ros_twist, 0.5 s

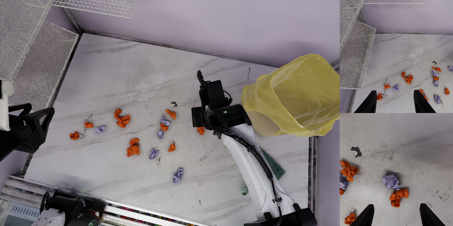R 429 -86 102, 26 10 -96, 33 -94 0, 64. L 279 314 376, 78 2 -63, 2 -100 0, 46. Camera 234 1 770, 25 6 -97, 22 -98 0

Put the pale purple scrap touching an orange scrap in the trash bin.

right_twist: {linear: {x: -0.001, y: 0.001, z: -0.001}, angular: {x: -0.01, y: -0.01, z: 0.00}}
right_gripper: {position: 0.065}
left_twist: {linear: {x: 0.000, y: 0.000, z: 0.000}, angular: {x: 0.00, y: 0.00, z: 0.00}}
left_gripper: {position: 0.047}
